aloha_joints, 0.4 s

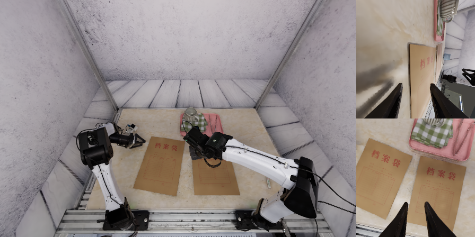R joints 53 96 81 -56 17 37, 271 -33 170, 44 8 -89, 21 -98 1, 30. L joints 19 132 90 -64 56 29, 398 297 46, 13 -83 -54, -9 -56 83, 50. Camera -61 60 802, 66 0 -75, 0 -100 -1
[0.336, 2.302, 1.579, -1.123, 0.974, 0.506, 0.57, 0.933, 1.669, 1.415, -0.972, 0.301, 0.641, 0.34]

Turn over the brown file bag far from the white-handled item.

[0.348, 2.314, 1.588, -1.170, 1.047, 0.533, 0.57, 0.932, 1.637, 1.387, -0.967, 0.302, 0.644, 0.34]
